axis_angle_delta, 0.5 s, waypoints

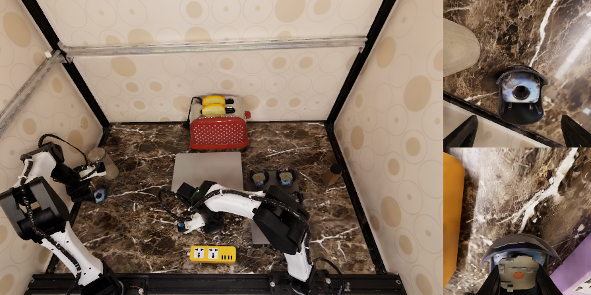R 198 -24 42, 3 -3 -100, 96 27 2, 36. L 352 461 80, 7 -16 -98, -89 -45 1, 92. Camera -110 -72 903, 61 0 -79, -4 -100 -3

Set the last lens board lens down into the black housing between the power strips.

right position: 0.0 0.0 0.0; rotation: 0.87 -0.43 -0.24 0.1; gripper: 7.7
left position: 0.0 0.0 0.0; rotation: -0.13 0.99 0.01 0.1; gripper: 9.2
